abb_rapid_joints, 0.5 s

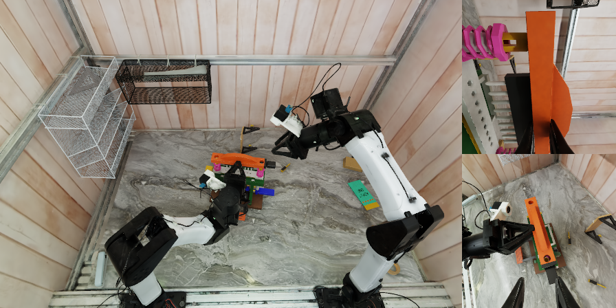R joints 20 101 117 -71 -35 -32, 356 -81 326, 24 71 -66, 90 -42 -11, 32. L joints -50 97 42 56 -39 -90, 371 33 216, 98 -18 2, -2 2 100, 16. Camera -123 71 887, 63 -2 -78, -2 -100 0
T_ROB_R: MoveAbsJ [19.6,100.6,117.3,-71.2,-35.2,-31.7], vmax, fine, tool0;
T_ROB_R: g_MoveTo 32.4;
T_ROB_L: MoveAbsJ [-49.8,96.6,42.2,56.0,-39.3,-89.8], vmax, fine, tool0;
T_ROB_L: g_MoveTo 15.9;

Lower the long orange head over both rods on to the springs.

T_ROB_R: g_MoveTo 33.0;
T_ROB_L: MoveAbsJ [-49.8,96.8,41.3,55.8,-38.9,-89.5], vmax, fine, tool0;
T_ROB_L: g_MoveTo 0.0;
